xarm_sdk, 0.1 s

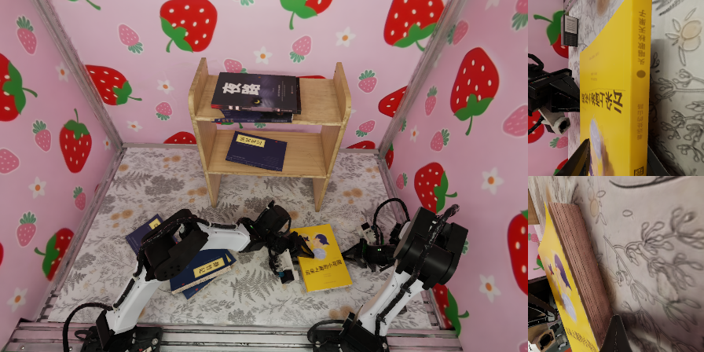R 253 -333 11, 22 74 -63, -18 -61 -77, 0. L 235 -204 33, -18 -83 -53, -11 56 -82, 43. Camera -120 -62 872, 64 0 -77, 1 -100 1
right.set_servo_cartesian([252.7, -332.9, 10.6, -129.3, 0.3, -16.5])
right.set_gripper_position(0)
left.set_servo_cartesian([235.0, -203.6, 33.2, -123.0, -11.3, 174.7])
left.set_gripper_position(385)

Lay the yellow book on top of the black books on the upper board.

left.set_servo_cartesian([233.9, -206.1, 41.6, -121.5, -11.1, 173.4])
left.set_gripper_position(384)
